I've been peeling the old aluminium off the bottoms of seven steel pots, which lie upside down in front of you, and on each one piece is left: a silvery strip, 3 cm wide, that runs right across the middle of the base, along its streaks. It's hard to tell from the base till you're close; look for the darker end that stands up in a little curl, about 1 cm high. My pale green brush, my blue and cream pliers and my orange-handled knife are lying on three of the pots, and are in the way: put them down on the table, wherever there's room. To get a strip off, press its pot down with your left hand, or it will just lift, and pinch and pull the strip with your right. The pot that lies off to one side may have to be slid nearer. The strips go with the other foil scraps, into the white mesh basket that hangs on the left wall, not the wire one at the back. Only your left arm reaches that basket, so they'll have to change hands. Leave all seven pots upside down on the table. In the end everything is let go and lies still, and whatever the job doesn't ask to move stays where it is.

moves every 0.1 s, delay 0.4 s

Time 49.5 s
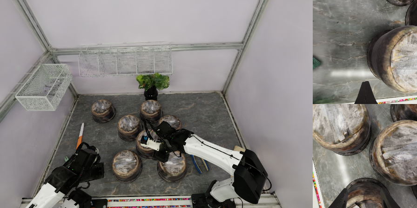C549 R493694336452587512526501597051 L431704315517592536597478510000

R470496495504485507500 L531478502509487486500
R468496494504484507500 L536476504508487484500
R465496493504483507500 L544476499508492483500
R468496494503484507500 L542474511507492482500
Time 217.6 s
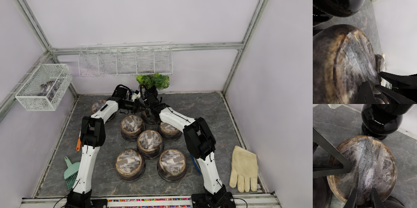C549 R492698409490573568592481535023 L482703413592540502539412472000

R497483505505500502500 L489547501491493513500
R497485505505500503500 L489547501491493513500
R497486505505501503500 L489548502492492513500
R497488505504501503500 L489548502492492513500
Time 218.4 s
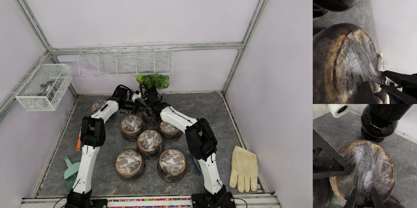C549 R493694409490572568591480535023 L483702411592538499536411473000

R497493504503500503500 L489549502492492514500
R497493504503500502500 L489549503492492514500
R497494504502500502500 L489549503492492514500
R497495503 L488549503492492514500
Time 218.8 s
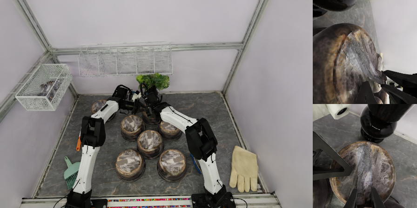C549 R493694409490572569592480535023 L483702411592538499536411473000

R497496503 L488550503492492514500
R497496503 L488549503492492514500
R497496502 L490551500491492514500
R497496502 L492552498491492515500
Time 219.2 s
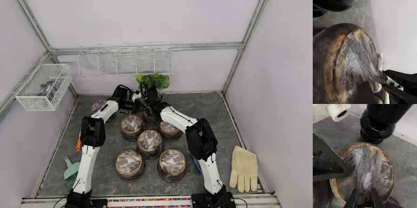C549 R492693410489571570592480534023 L483702411593538499536411473000

R498492501 L492553498491492515500
R498489500 L490553500491492515500
R499487499 L490553500491492515500
R500492498 L490554500490492515500
R504522490492499495500 L489550499490493512500
R510576486480500487500 L489550497489493512500
R511611486472500481500 L489550497489493512500
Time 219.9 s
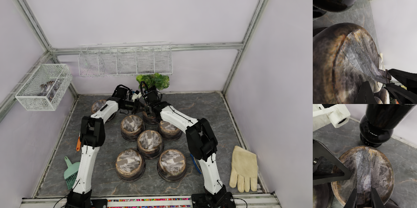C549 R491682412486564576593482532023 L484702411592540501539412473000

R510619486470499480500 L489550497489493512500
R510618486470499480500 L489550497489493512500
R510619486470499480500 L489550497489493512500
R510619486470499480500 L489550497489493512500
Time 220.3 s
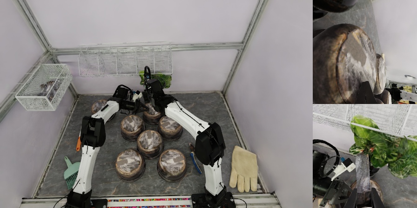C549 R489657414478545586595490529023 L484702412592540501538412472000

R510616486471499480500 L489550497489493513500
R510607485473499481500 L489550497489493513500
R510584486478499485500 L488550497489493513500
R509552488484500489500 L488550497489493513500
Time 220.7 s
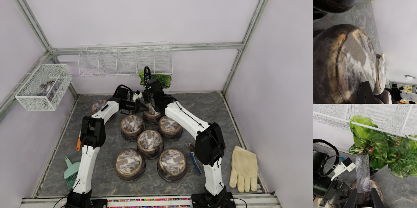C549 R489659414479546586595489530023 L484702412592540501538412472000

R507524490490500493500 L488550497489493513500
R505505493494500496500 L489550497489493513500
R504498495496500498500 L488550497489493513500
R503496497497500498500 L488550497489493513500
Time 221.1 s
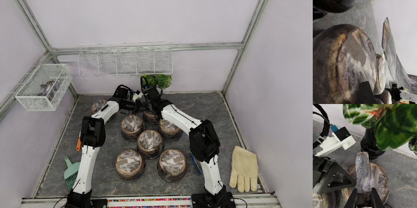C549 R490683411485565575593482534023 L484702412592540501538412472000

R502496497 L488550497489493513500
R502498498 L489550497489493513500
R503499498 L488550497489493513500
R503499498 L488550497489493513500
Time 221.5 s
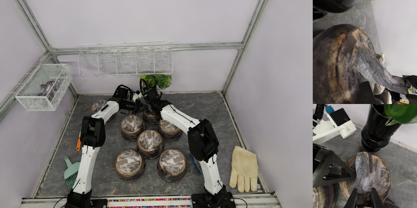C549 R490685410486568572592481535023 L484702412592540501538412472000

R502499498 L488550497489493513500
R502499498 L489550497489493513500
L489550497489493513500
R501502499 L488550497489493513500
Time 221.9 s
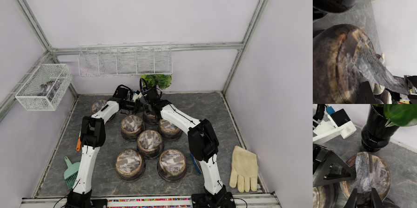C549 R491684410487568572592481535023 L484702412592540501538412472000

L488550497489493513500
L488550497489493513500
L488550497489493513500
L488550497489493513500
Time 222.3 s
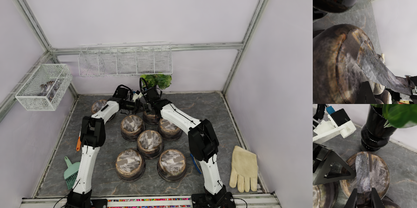C549 R491684409487569571592481535023 L484702412592540501538412472000

L488550497489493513500
R500500501501501500490 L491538498491495509490
R500499500 L494525498494497506500
L497513499497498503500
R501498500 L501501500500500500500
R501493498 L489492504500498500500
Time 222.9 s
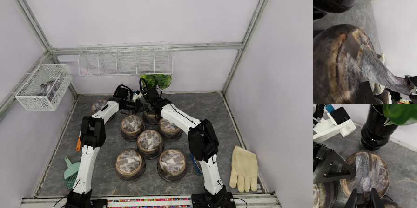C549 R491684409487569571592481535023 L484702412592540501538412472000

R502489495 L476485510500495501500
R502488495 L475482510500495501500
R501483492501499502490 L465477516501492501500
R501477490501498503490 L461473518502491500500
R500475489502497503490 L466473516503492500500
R499470483502492506490 L467466510505492499540
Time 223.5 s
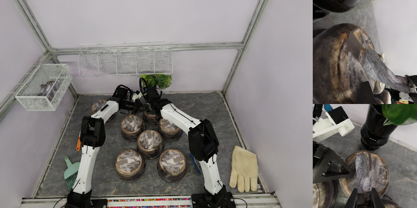C549 R491684409488570571592480535023 L481702412591540502540412474000

R498466478504488509490 L468459504507491499540
R499465470504482511490 L474452488513494496540
R497465467505478513490 L479448479520496494537
R495467469505477513490 L487448472525498493529
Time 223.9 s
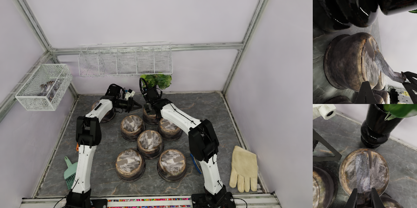C549 R491683408487571570591481536023 L470701417590542509543412480015

R493469471506478513490 L494448471528499493512
R491473475506480512490 L498452476526500493500
R491475472505480512490 L499453475526501492500
R492474469505480512490 L499454472526501492500
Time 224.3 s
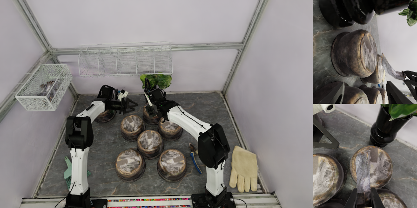C549 R493677398470569566586490551023 L463695409590540517543412477075

R493475470505481511490 L499458471524501493500
R494472468506481511490 L498455469525501493500
R493472467506480512490 L498452468526501493500
R495476469506481511490 L499456469524501493500
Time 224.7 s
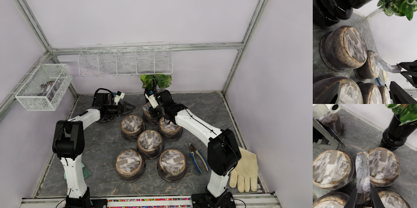C549 R492674392453565560577497564023 L462689399592532523539416463076

R495474467506480511490 L499456467524501493500
R495473465506480511490 L499457465525501493500
R495473466505481511490 L499461465523501494500
R495472464505480511490 L499459464524502494500
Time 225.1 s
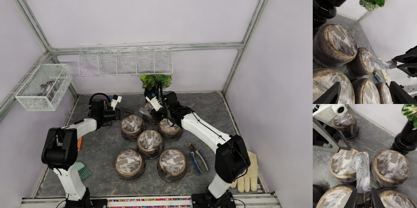C549 R491670384439559552567502575023 L462682388593524528536421450076

R496472463505479512490 L499458462525501493500
R497477464504481510490 L499463463522501494500
R497477462504480511490 L498462461523501494500
R497476460504479511490 L498461460524501494500
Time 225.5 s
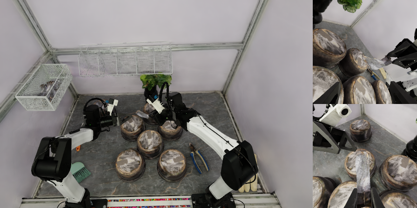C549 R490664377427553543554506584023 L462676378594515532532428438076

R498478462504480510490 L499464461522501494500
R499477460504480510490 L499464459522501494500
R500478458504479510490 L500465457523501494500
R501481459503481509490 L499468459521501494500
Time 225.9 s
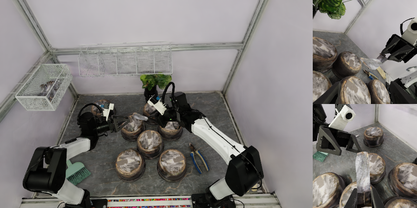C549 R489659369417545532540509591023 L461670367594506534530438428076

R501481458502480510490 L499467458521500494500
R501482456501479510490 L498467456522500494500
R502484458501480509490 L498470459520500494500
R503483457501480509490 L498470459520499494500
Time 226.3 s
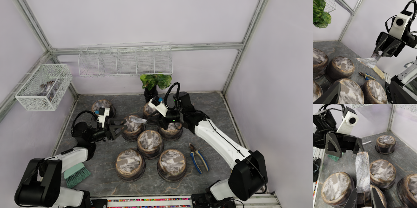C549 R488653362409537519524509597023 L461663356595496532526449418076

R503482455501479510490 L497471459520499493500
R504483458501481509490 L497474461518498494500
R504488466501485507490 L507476477513498495500
R504494475500490504490 L515481492508498496500
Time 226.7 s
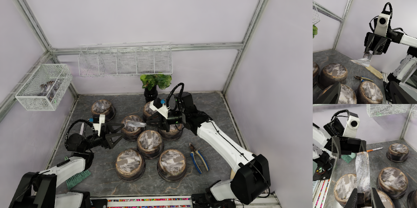C549 R488648354404529505508509599023 L461657344595488529523463410076

R504497481500493503490 L520487503503497497500
R504498484500495502490 L511490509501495498500
R504498486500496502490 L508490511501494498500
R504499486500496501490 L507490510502495498500
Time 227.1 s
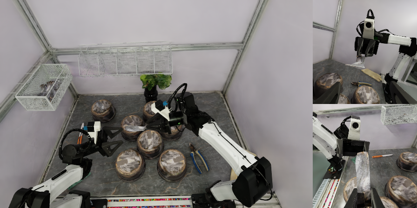C549 R487644347403523494495508600023 L464651334595480524519475405076

R504499488500497501490 L509488508502496498500
R502499492 L508488506503497498500
R501501496 L505489505503496498500
L504490505503496498500
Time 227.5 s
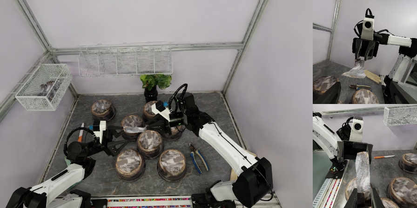C549 R488644345403522492493508599022 L468650336595480526520474406076

L505490504502497498500
L505489504503497498500
L504488504503497498500
L502489503503497498500
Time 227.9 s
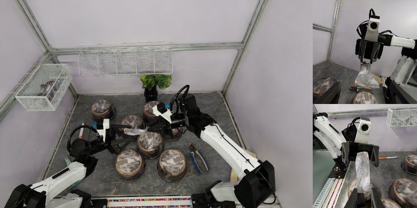C549 R489643343403521490491507599022 L471649337595481526521474406076

L500489502503498497500
L499490502503498497500
L498490501503498497500
L498487499504498497500
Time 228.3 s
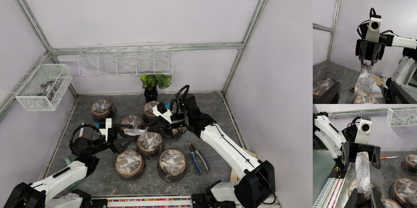C549 R489644343403521490491507599022 L474649338594481527521474406076

L498486499504498497460
L498487498504499497460
L498489498504499498460
L497493499502499498463
